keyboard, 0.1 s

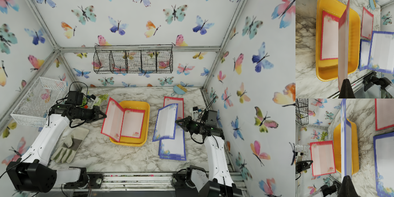R 167 677 381, -69 48 54, 52 85 -9, 2. L -254 650 405, 59 73 34, 79 -62 -5, 1. Camera 901, -1 77 63, 100 1 0

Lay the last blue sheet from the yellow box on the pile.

R> d5 f15 s1 x2 L> d12 f7 w6 x1
